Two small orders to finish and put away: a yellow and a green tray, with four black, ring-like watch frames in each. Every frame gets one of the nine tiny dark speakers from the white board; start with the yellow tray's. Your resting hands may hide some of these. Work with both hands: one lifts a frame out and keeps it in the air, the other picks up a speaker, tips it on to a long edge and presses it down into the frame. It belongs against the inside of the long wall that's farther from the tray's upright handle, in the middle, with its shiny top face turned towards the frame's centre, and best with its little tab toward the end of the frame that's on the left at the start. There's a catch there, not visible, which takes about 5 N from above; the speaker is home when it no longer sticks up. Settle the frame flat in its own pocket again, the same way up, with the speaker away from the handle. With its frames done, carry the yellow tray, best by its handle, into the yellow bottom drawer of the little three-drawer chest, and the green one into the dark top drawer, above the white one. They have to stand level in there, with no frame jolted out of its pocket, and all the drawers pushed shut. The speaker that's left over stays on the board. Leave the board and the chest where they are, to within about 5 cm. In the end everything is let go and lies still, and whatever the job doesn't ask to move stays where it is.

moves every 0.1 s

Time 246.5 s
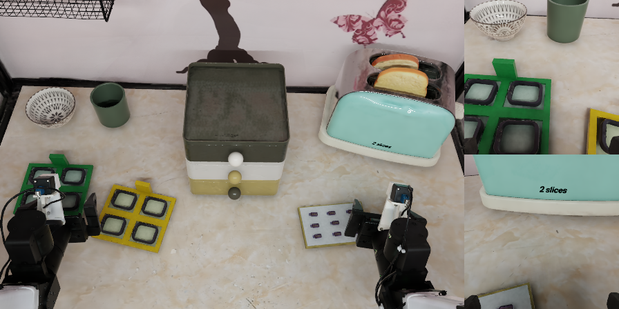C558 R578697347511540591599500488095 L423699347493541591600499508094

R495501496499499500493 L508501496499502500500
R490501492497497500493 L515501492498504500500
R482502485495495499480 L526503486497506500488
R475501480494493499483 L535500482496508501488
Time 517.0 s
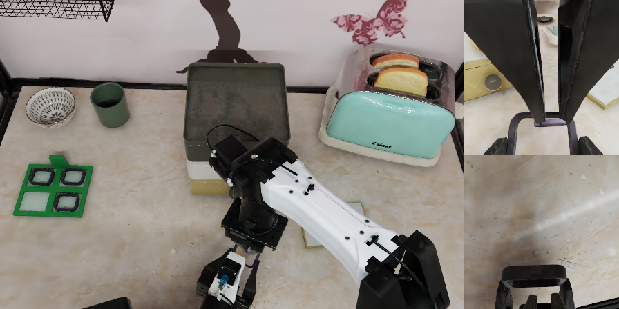C558 R512690321497599484592496461013 L512698318541516590591501458049

R495499503 L503497503503497498490
R496499503 L503497503502497498490
R497500502 L502497502502498498490
L500496501
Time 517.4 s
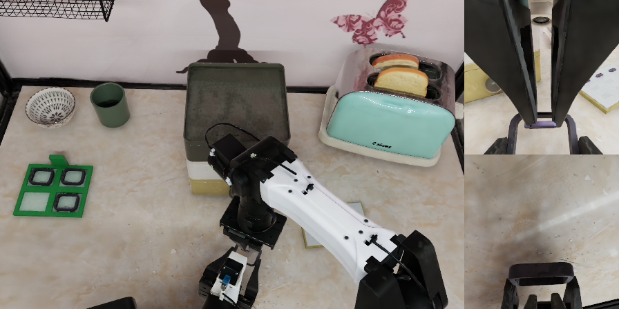C558 R511690322497599485592497461013 L512698319540514591591501460049

L500497501
hold
hold
hold
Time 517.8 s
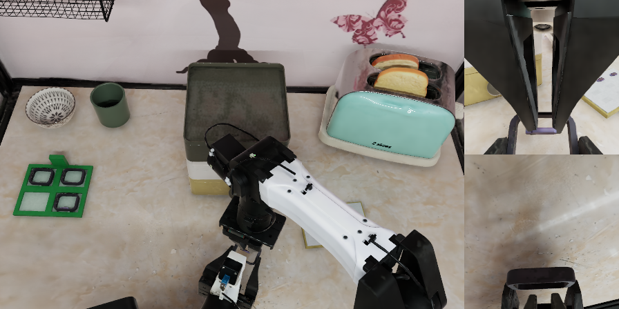C558 R511690322497599485592497460013 L512697319539513591592501460049

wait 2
R499502497
R498504495
R498505495
R500507494
R502508494
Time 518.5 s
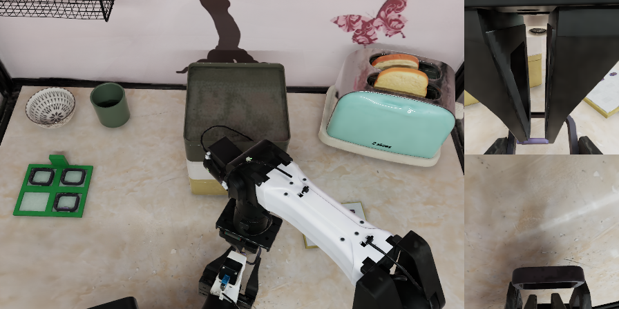C558 R509692321496599485592498461013 L512697319539513591592501460049

R503509495
R503508497
R503505498
R503502498
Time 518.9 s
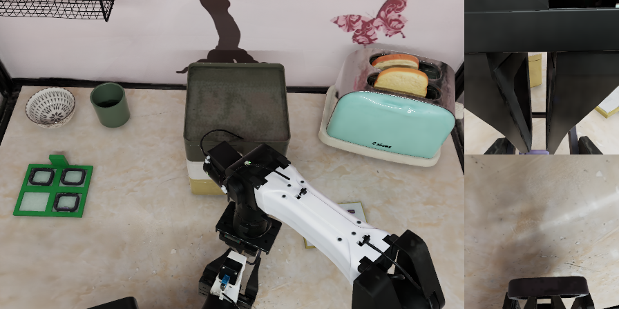C558 R509694321496599485592497461013 L512697319539513591592501460049

R503501497
R504501497
R504501497
R504501497
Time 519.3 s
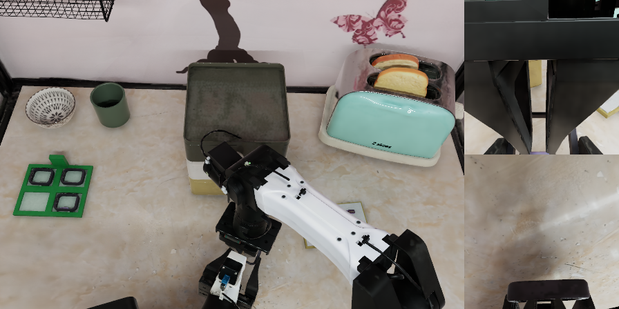C558 R509694321496599484592497461013 L512697319539513591592501460049

R503500497
R503498498
R503497499
R502496499
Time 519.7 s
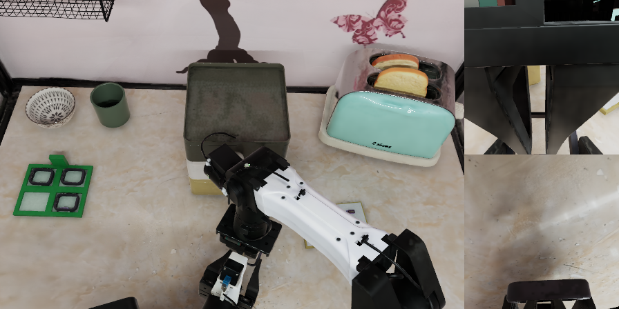C558 R509695320496599484592497461013 L513698318540513591591501460049

R502496499 L499498501
R502496499 L499498501
R502496500 L499498501
R501497500 L499498501
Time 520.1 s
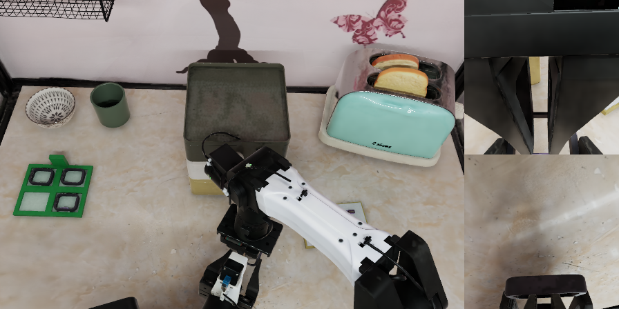C558 R510694320496599484592497461013 L513698318540513591591501459049

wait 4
R500501501
hold
R500502501
R500503501
R500503501
R500504501
R500505501
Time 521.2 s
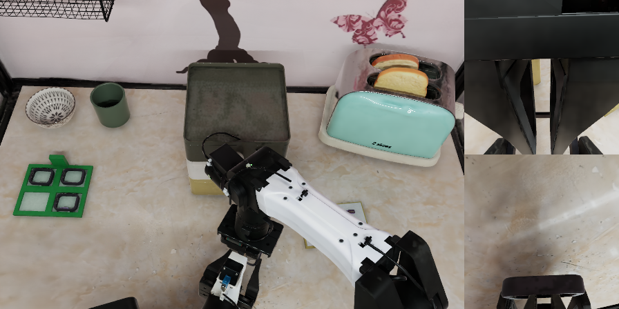C558 R510694320497599484592497461013 L513697319540513591592501460049

R500506501
R500506502
R500505502
R500505503
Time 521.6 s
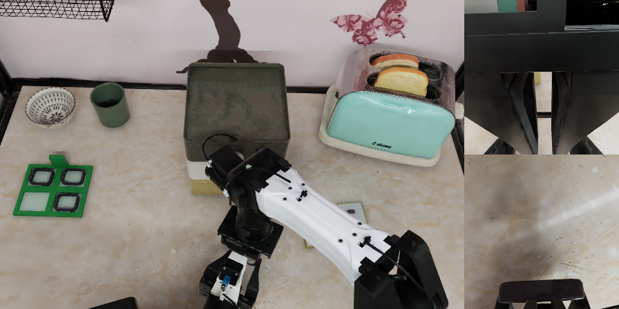C558 R510695319497599483592496461013 L513697319540513591592501460049

R500506503
R500506503
R500507504
R501508504
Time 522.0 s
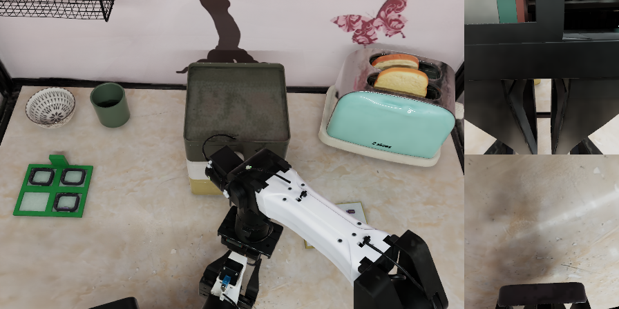C558 R510695320497599484592497461013 L513697319540513591592501460049

R501508505
R502511505
R502513506
R502513507
